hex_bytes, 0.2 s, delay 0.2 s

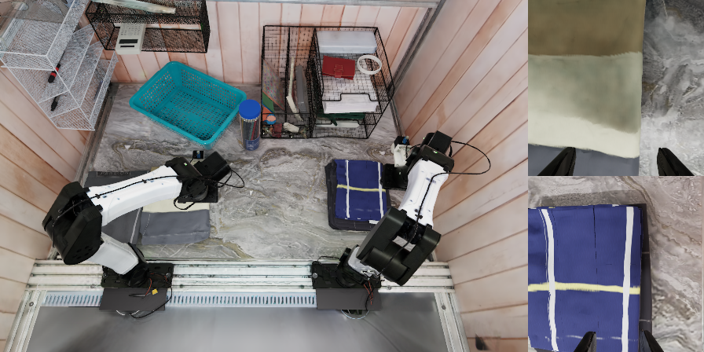R 385 813 418, -2 94 33, 100 5 -8, 32. L -182 868 399, -12 94 32, 99 11 6, 60. Camera 950, 2 88 47, 100 -2 0

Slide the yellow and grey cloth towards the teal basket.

800800800800800800A0A7B18098E28077FC7F94DC
